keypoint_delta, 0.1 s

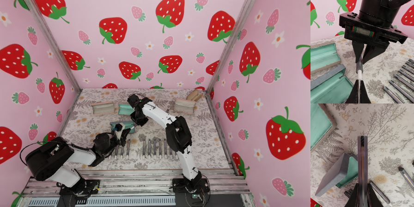R -94 786 494, -19 97 15, 74 25 -63, 14. L -146 773 430, 62 17 76, 77 0 -63, 3. Camera 893, 2 76 65, 100 -3 0

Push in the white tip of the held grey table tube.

R502507472522506495505498516 L488501498494504504486505507
